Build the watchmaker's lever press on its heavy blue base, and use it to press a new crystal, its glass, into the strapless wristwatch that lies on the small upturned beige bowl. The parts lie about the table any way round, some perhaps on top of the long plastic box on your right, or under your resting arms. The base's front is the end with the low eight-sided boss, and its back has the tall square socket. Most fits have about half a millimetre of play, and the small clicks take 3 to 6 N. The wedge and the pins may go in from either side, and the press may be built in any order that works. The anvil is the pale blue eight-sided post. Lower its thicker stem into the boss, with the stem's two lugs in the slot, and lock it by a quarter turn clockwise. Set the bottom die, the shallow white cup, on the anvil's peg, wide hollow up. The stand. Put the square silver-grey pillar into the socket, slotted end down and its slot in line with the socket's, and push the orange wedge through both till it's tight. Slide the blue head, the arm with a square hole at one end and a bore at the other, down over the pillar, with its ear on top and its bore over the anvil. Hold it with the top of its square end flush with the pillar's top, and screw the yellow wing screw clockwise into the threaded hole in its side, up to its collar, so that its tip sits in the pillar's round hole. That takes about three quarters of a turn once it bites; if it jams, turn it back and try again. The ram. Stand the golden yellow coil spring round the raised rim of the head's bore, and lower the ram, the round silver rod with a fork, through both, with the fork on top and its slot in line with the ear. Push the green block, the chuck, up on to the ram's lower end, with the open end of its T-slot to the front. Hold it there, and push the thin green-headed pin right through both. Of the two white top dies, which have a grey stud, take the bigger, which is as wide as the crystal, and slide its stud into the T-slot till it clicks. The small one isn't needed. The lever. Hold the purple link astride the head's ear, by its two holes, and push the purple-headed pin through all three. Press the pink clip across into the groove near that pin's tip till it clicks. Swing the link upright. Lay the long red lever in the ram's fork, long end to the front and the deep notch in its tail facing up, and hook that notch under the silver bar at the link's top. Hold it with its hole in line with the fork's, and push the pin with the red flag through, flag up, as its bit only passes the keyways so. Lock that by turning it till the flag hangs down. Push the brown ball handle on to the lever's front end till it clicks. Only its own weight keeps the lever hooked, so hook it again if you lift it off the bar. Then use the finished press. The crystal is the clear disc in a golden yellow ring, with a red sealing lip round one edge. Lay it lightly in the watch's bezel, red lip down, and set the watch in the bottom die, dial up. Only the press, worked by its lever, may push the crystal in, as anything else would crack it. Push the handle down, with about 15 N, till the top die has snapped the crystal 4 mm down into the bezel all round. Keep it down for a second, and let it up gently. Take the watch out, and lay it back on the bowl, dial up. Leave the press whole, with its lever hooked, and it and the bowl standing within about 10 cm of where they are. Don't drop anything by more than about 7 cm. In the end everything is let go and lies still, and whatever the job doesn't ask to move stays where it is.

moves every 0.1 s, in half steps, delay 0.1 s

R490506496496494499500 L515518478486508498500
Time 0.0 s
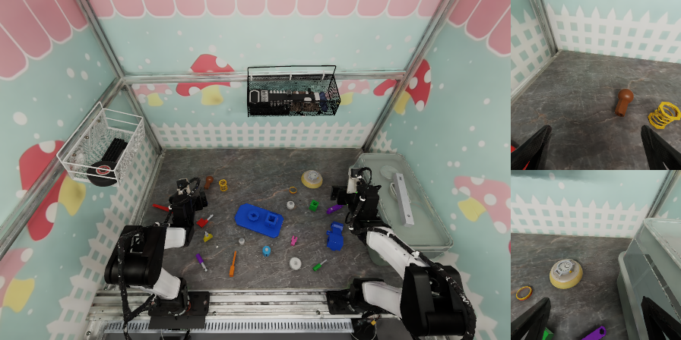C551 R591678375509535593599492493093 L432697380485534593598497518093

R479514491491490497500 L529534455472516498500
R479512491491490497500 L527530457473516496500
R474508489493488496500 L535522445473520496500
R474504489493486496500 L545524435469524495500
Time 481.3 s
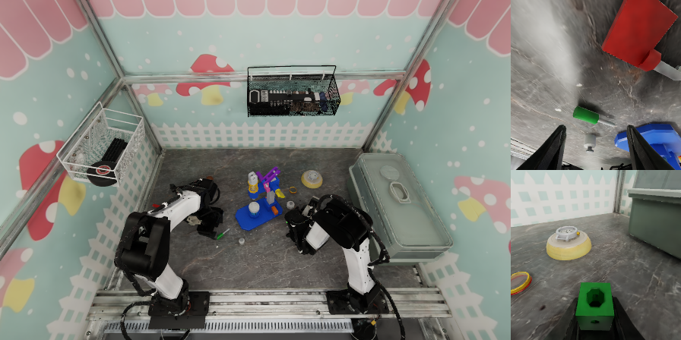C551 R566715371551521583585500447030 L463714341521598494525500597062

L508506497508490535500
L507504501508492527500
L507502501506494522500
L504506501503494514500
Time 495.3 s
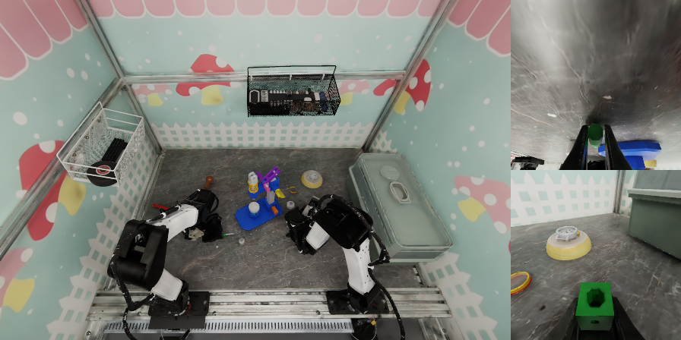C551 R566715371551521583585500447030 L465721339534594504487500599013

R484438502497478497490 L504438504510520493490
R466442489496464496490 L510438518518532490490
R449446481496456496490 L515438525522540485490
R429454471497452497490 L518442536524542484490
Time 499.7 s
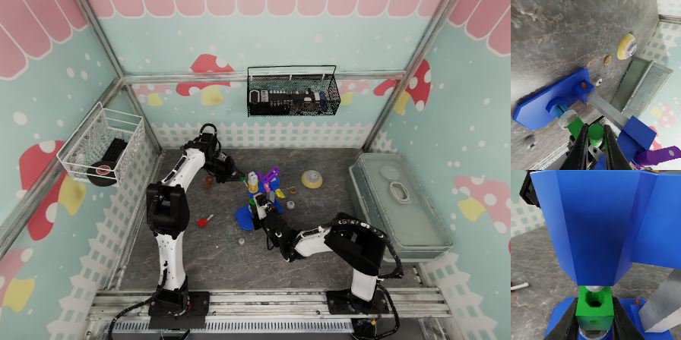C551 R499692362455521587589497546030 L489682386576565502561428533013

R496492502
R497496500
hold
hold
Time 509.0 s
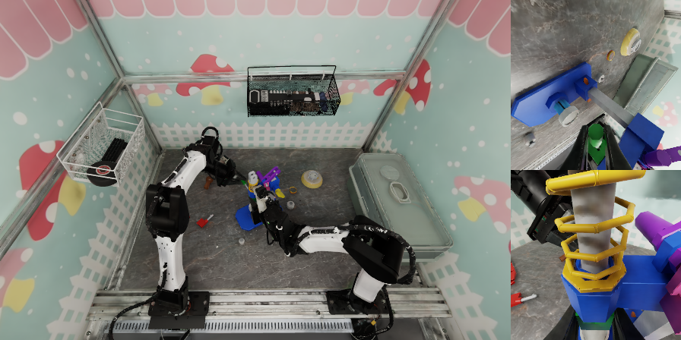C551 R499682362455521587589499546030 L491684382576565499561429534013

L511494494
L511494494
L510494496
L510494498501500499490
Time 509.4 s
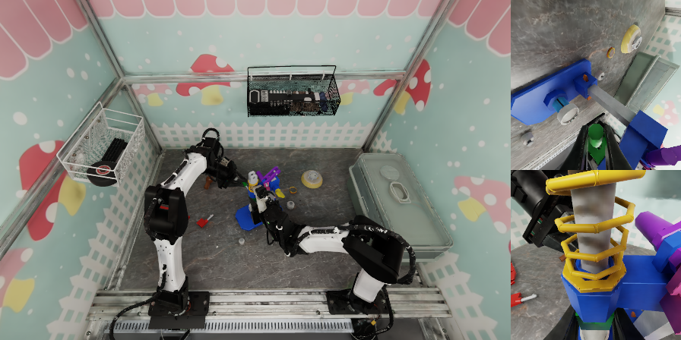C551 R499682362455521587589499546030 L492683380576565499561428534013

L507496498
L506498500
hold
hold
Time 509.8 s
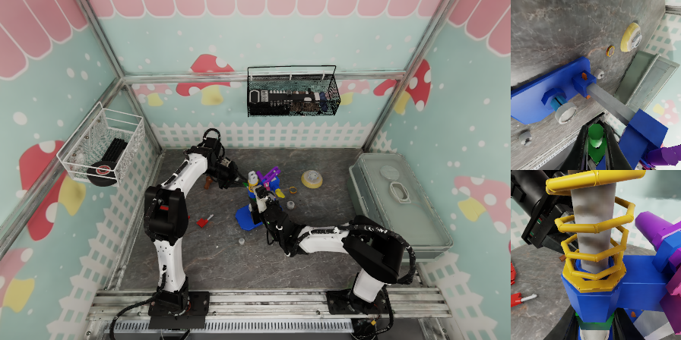C551 R499682362455521587589499546030 L493683379576565499561428534013

hold
hold
hold
hold
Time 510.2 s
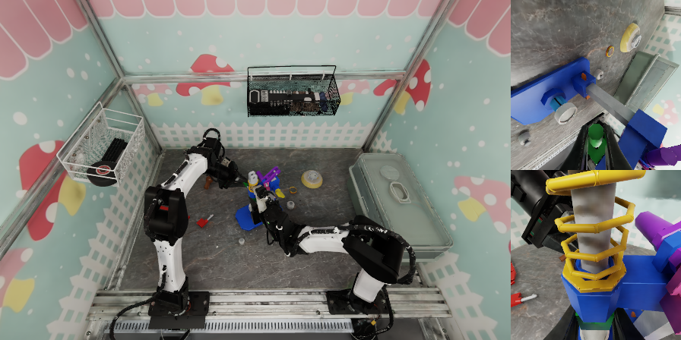C551 R499682362455521587589499546030 L493683379576565500561428534013

hold
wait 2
L500500497
L501502496
L501502493
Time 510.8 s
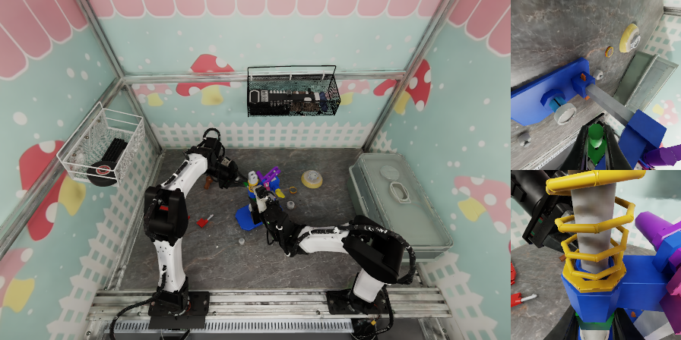C551 R499682362455521587589499546030 L493683379576565500561428533013

L503500494
L503498494
L504498496
L503500494
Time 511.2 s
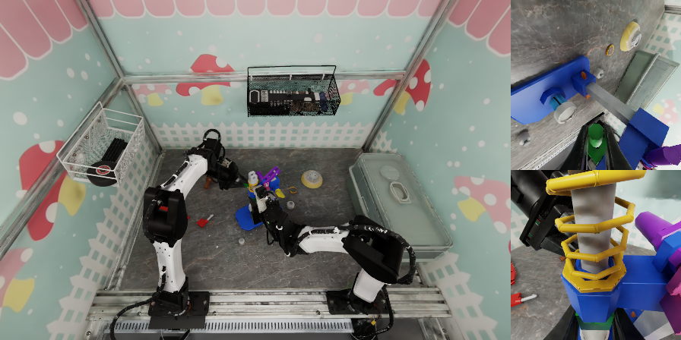C551 R499682362455521587589499546030 L493683378576564500561428533013

L503500494
L503502494
L503502494
L501502496
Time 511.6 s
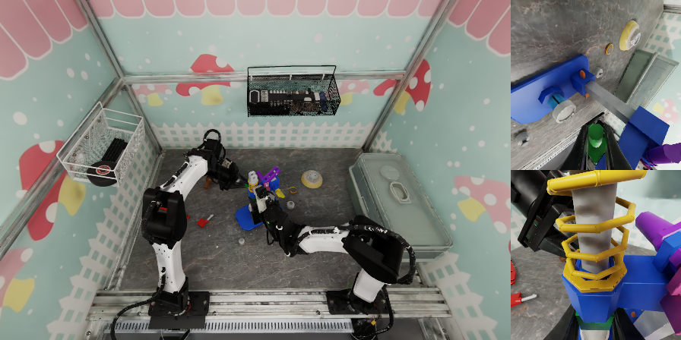C551 R499682362455521587589499546030 L494683377577564500561428533013

hold
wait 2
L501502499
L501502496
L503502494
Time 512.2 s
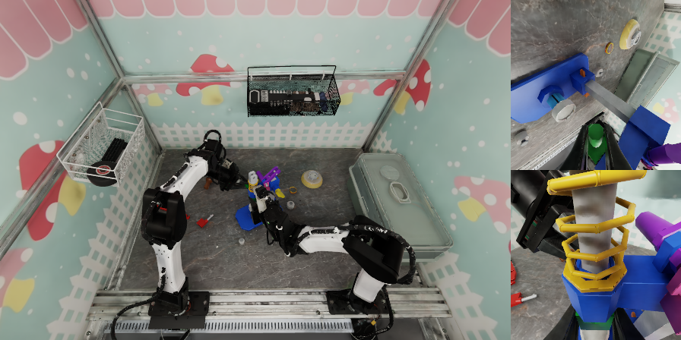C551 R499682362455521587589499546030 L494683377577564500561428533013

L504502493
L504502493
L504502493
L504502490
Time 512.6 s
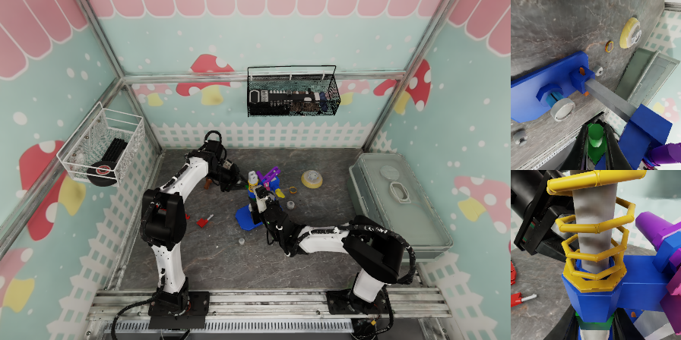C551 R499682362455521587589499546030 L495683375577564500560428533013

L504502490
L503502494
hold
hold
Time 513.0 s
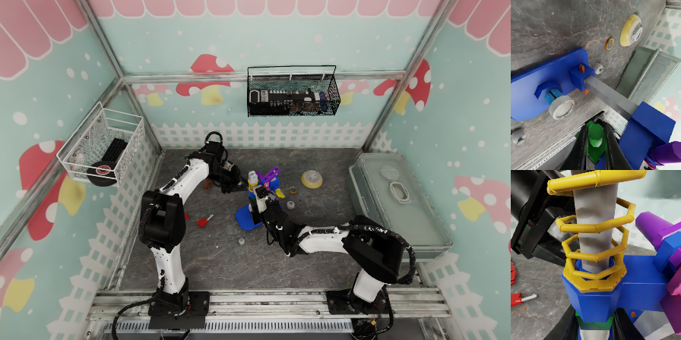C551 R499682362455521587589499546030 L496683374577564500561428533013

hold
L501502499
L501502496
L504502493
L505502491
L505502489
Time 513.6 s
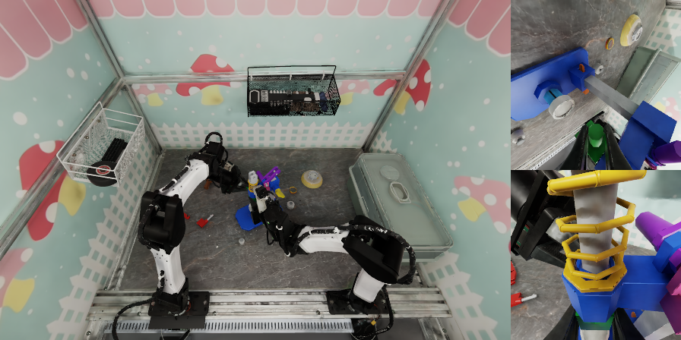C551 R499682362455521587589499546030 L496683373577564500561428533013

L505502489
L507502487
L505502489
L505502491
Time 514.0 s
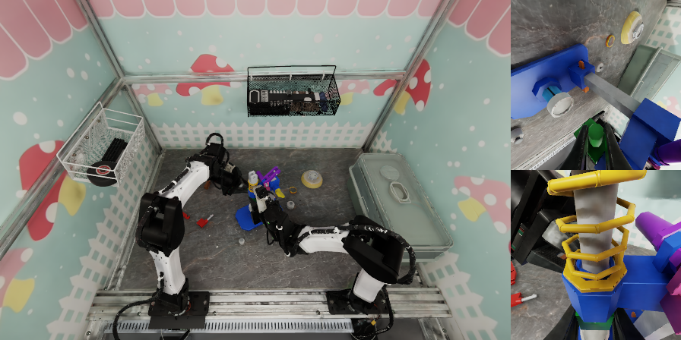C551 R499682362455521587589499546030 L497683372577564500561428533013

L504502493
L503502494
L503502494
L503502494
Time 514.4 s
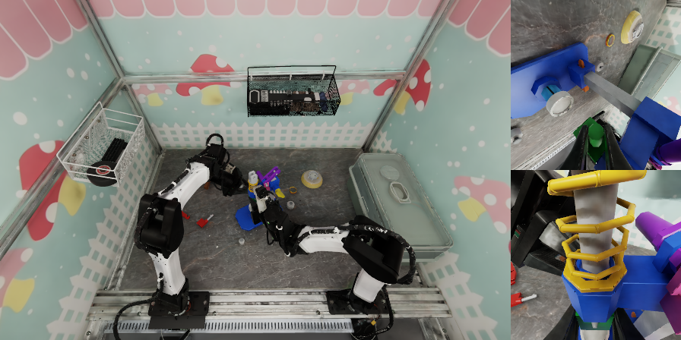C551 R499682362455521587589499546030 L497683371576564501561428533013

L503502494
L503502494
L504502496
L503502494
L501502496
L501502496
L503502497
L503502497
L501502496
L501502496
R500500500500500500514 L501502496499502499514
R501500499500500500511 L501502496499502499511
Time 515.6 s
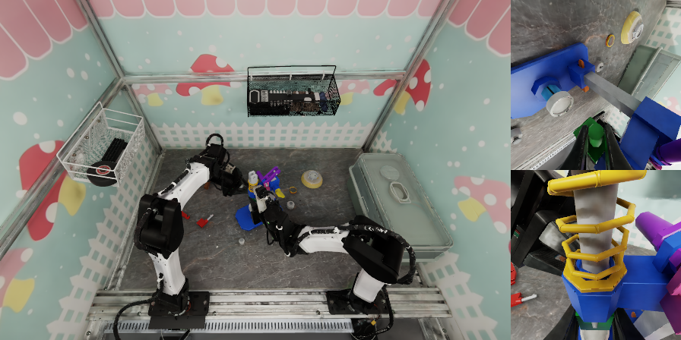C551 R499682362455521587589499546031 L497682371576565501561428533013

R501500499500500500508 L501502496499502499509
R504510498 L494500503
R508510491 L483494503500500500500
R514510483497502494500 L476488502
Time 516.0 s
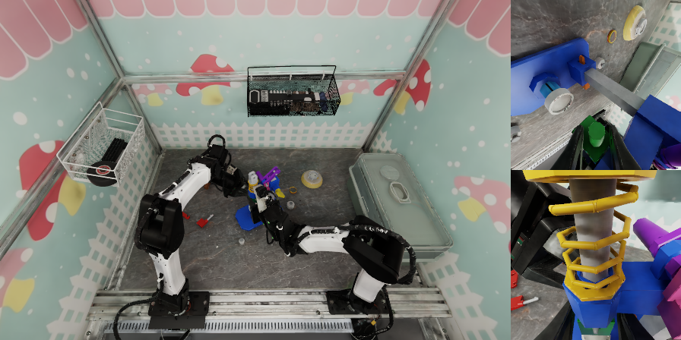C551 R498680363455520587589500546040 L498683369576565499562428533023

R529512464494504494500 L465472499
R544518448491506492500 L453456505504500498500
R561526436484510488500 L455448512517502497500
R573540435476514482500 L464452515527506495500
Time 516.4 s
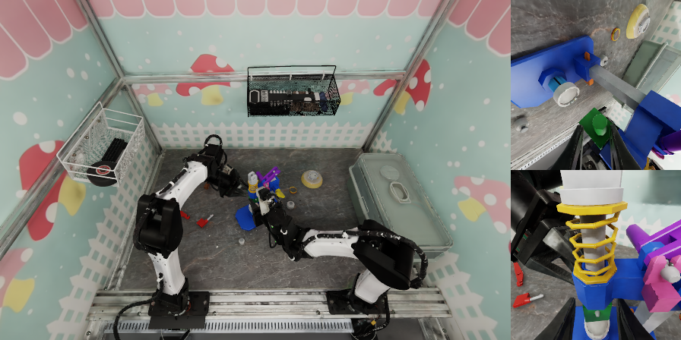C551 R501676357454518587589502546040 L494681368576565497562430534023

R572562445473516477500 L476458513530508495500
R587588464467516474500 L483462512534508494500
R600608482464516471500 L485470510535508495500
R592608488467514471500 L486476512531508494500
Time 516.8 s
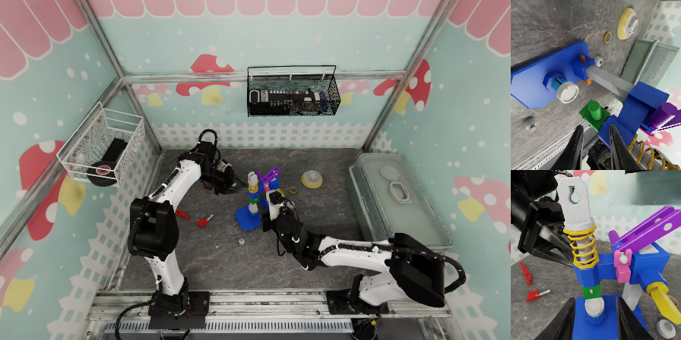C551 R507671350457519588590506543040 L490677369577564501562426526023

R592606502468514475500 L488478513532508495500
R587610511470510477500 L486480514535508495500
R578610511471508478500 L488484510532506495500
R575614511471508481500 L488478510537508493500
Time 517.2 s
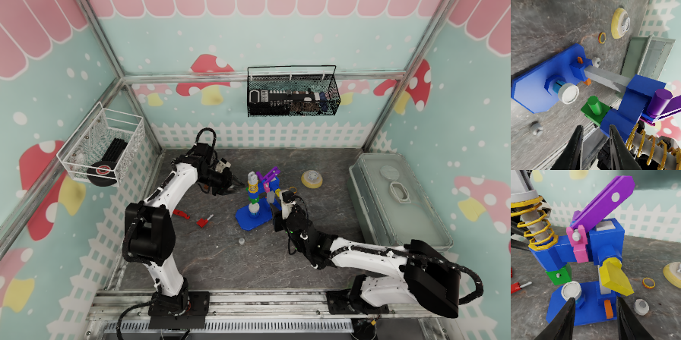C551 R520677352465528589594507535040 L489676368578563504562423515023

R567612511473506482500 L489476512539508493500
R558604509474504484500 L490480513535508495500
R554606513474506484500 L490480510538508495500
R551614516473506485500 L490480510542510493500
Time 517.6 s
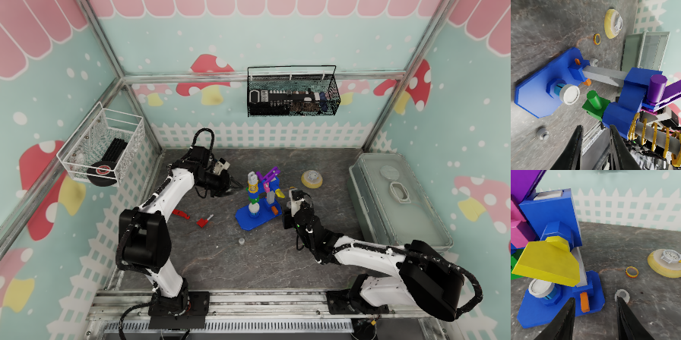C551 R531685357472535589596506528040 L488675366579560509560420503023

R544608509474504484500 L490482510535508495500
R544614512471506484500 L490480510539508493533
R539612517471506484500 L493480510542510493533
R534604513473506485500 L493484507537508493519
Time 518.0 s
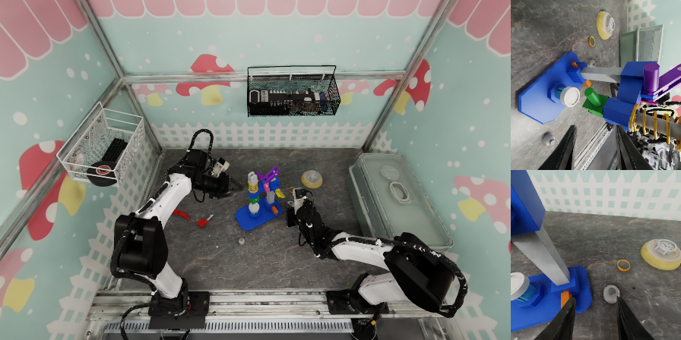C551 R537694362477541588597505522040 L487675364581557513559420488046

R527594515474506486500 L493480507541508492500
R515576519477506489500 L494478506546510492500
R510562515481504491500 L494480497552512492500
R513558501481502491500 L494478497558514492500
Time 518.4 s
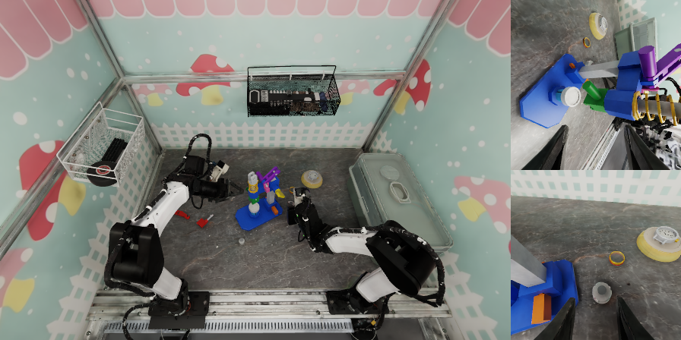C551 R540702367483547586598503518040 L486675361583553516556421475056

R515552487483500492500 L496478496563516491500
R514552486483500492500 L496480496566518491500
R514552486483500492500 L497480492566518491500
R515552484484500490500 L497480492568518490500
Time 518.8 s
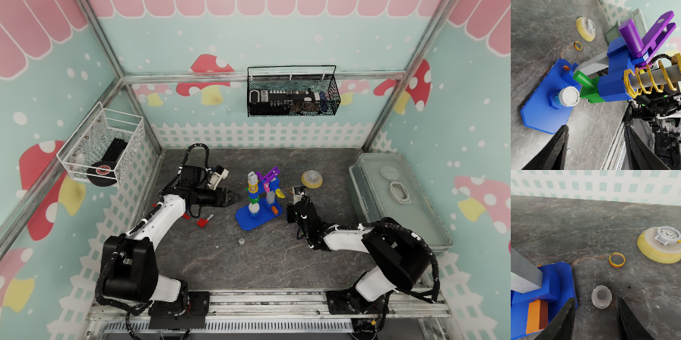C551 R539702368483548586598503518040 L486676356586546520550427454056

R514548486486502492500 L497478489569518491500
R514538486487502493500 L497478489570518490500
R511528486490500493500 L498478487570518490500
R510518490493500496500 L498478487570518490500
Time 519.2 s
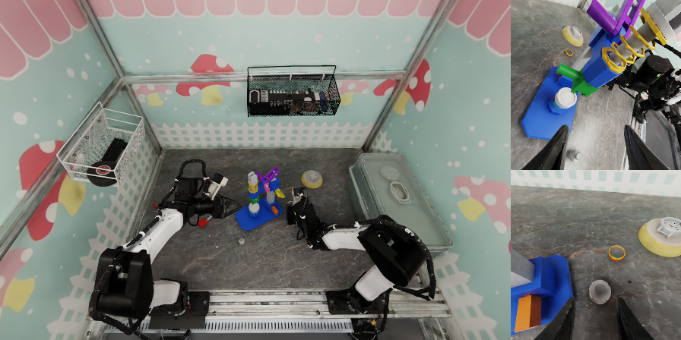C551 R540707368484552584598502517040 L486677350590538522542439433056

R507512493 L500478486569518491500
R503506497 L498476484569518491500
L497476483569518491500
L495478482569518491500
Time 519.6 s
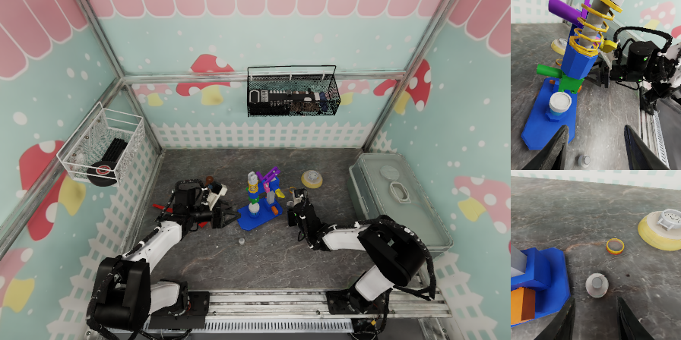C551 R541709367485555582598500517040 L486678344593529522533456416056

L495478485569518491500
L495478485563516491500
L496476490554512493500
L496478493548510493500
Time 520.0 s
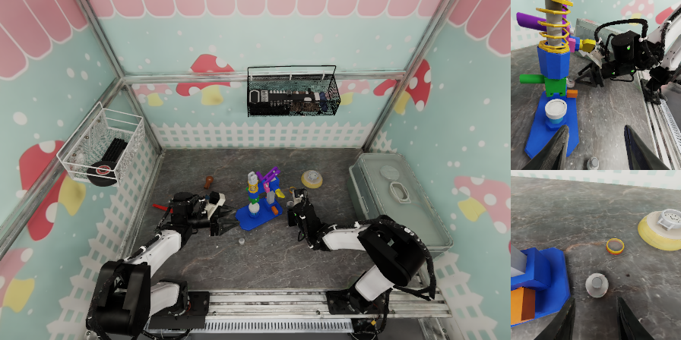C551 R541709367485555582598500517040 L486679339596520519524476406056

L494480497544508495500
L493484496540508496500
L494486500531506496500
L493490502524504498500
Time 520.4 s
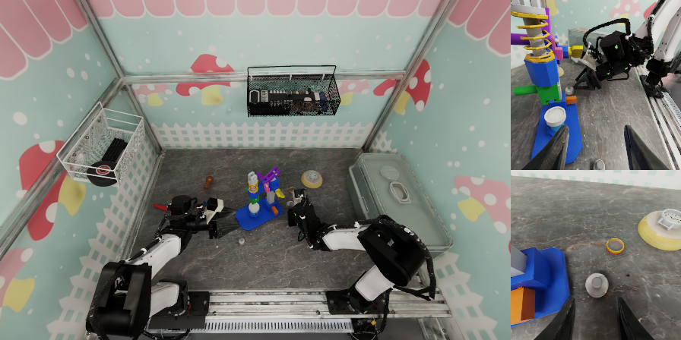C551 R541709367485555582598500517040 L485679336597515517519490402056

L493498502518502498500
L492498503516500498500
L494498506513498498500
L495494509510498498500
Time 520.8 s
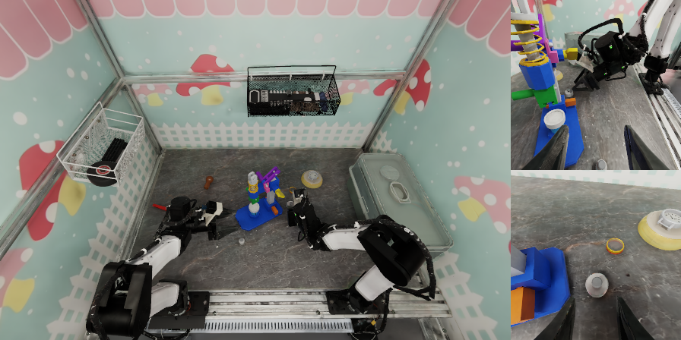C551 R541709367485555582598500517040 L485679335598513516517495401056

L495492511508498500500
L495494511507498498500
L495494511507498498500
L496494510506498500500
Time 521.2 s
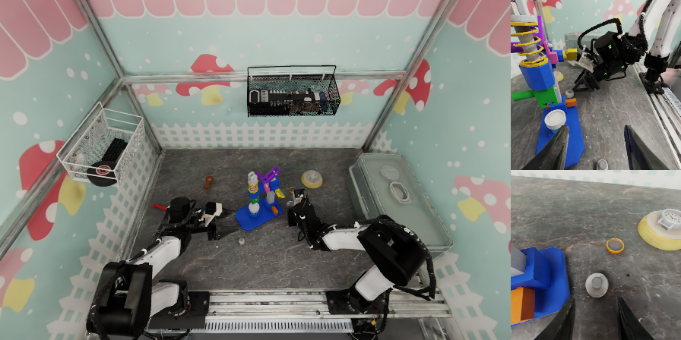C551 R541709367485555582598500517040 L485679335598513516517498401056

L499496507
L499496504
L499496504
L499496504
L500496503
L500496503
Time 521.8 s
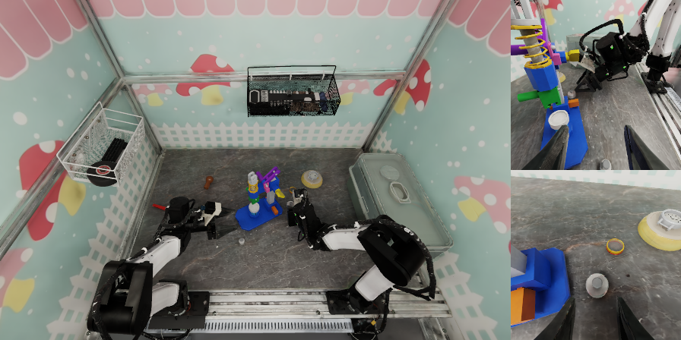C551 R541709367485555583598500517040 L484678336598512517517499401056

hold
hold
hold
hold
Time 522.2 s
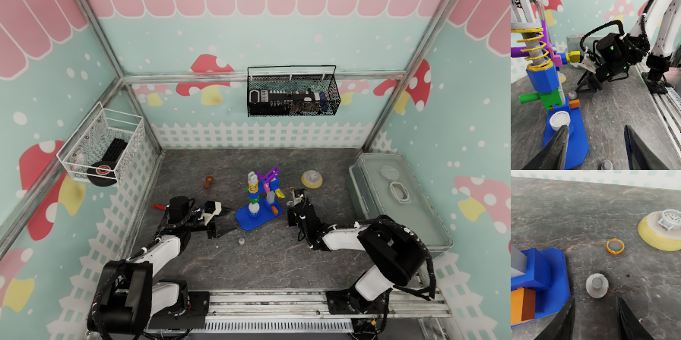C551 R541709367485554583598501517040 L484678336598512517517500401056

hold
hold
R498506514
R494510527501500501500
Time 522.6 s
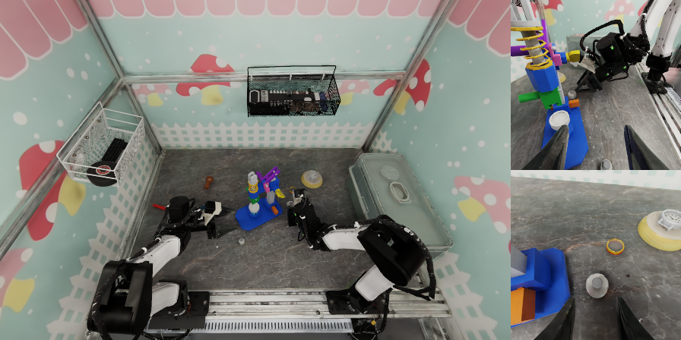C551 R541709367485555583598500517040 L484678336598512517517499401056

R492510531
R490500537506500503500
R487488537509498505500
R488490536507498504500
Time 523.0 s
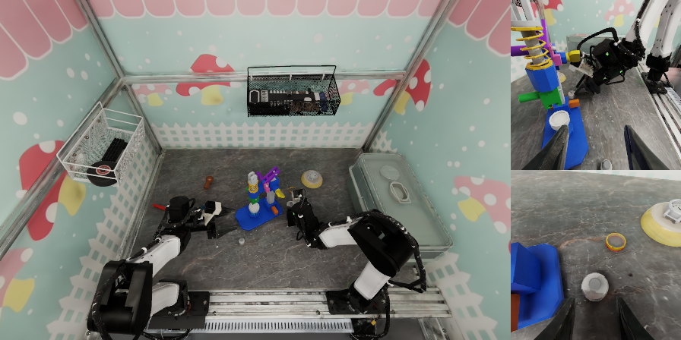C551 R541713369486556581599500517040 L484678336598512517517499401056

R491488530506498503500
R491490527
R491492527
R494496527
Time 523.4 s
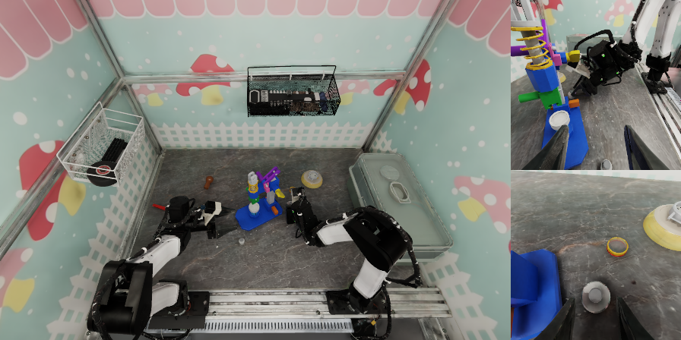C551 R541714372486556582599501517040 L484678336598512517517499401056

R494498527504500498500
R495492523
R493486519
R496484516
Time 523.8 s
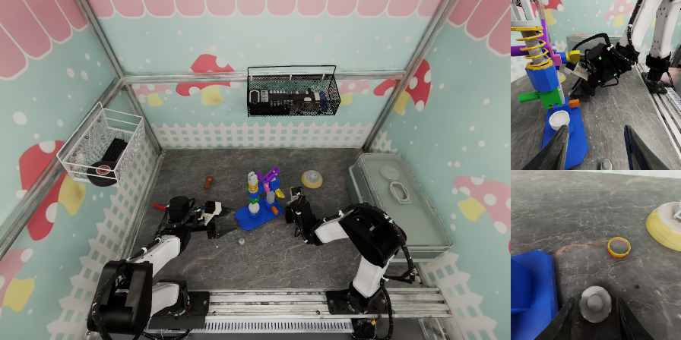C551 R541716373486556582599501516040 L484678336598512517517499401056

R496484516
R496484516
R496484516
R498486514
R500494508
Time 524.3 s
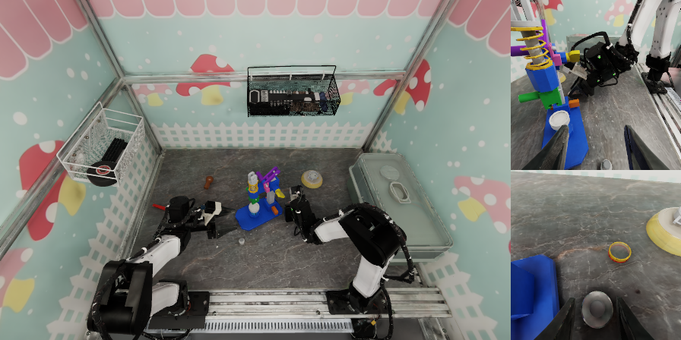C551 R540715375486555582599501517040 L484678336598512517517499401056

hold
hold
R501500499500500500465
R501500499500500500465
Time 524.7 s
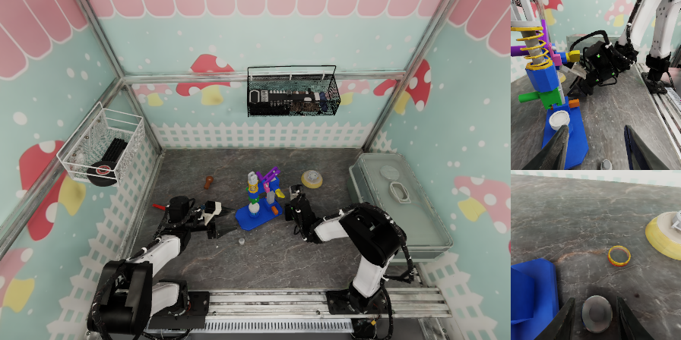C551 R540714375486554583599500517032 L484678336598512517517499401056

R501500499500500500482
R501502499499500501493
R500500500499500501493
R500500500500500500492
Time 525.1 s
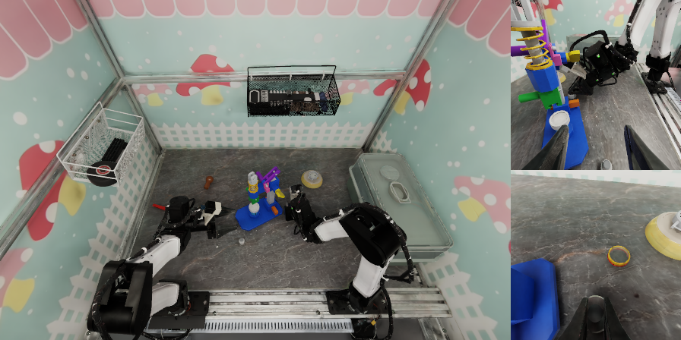C551 R540714375486554583599500517014 L484678336598512517517499401056

hold
hold
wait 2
R500492494496498499490 L520498505504494498494
R501482493493498496490 L537494510508488497494
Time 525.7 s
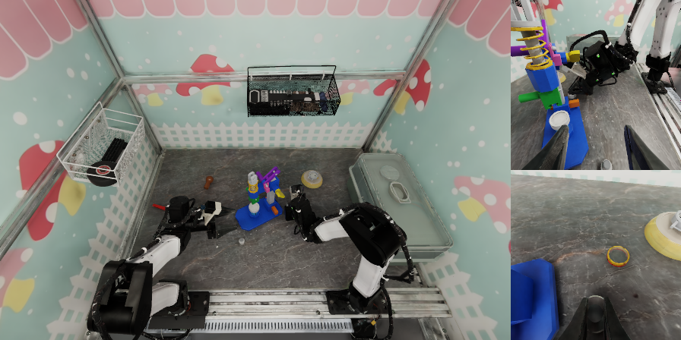C551 R540714375486554583599500517014 L484678336598512517518500402055

R498462487493492496490 L559506501506488497500
R497444483493486496490 L575522491498490496500
R495448487496486499490 L556522496496490496500
R494444475496482499490 L545524496494492497500
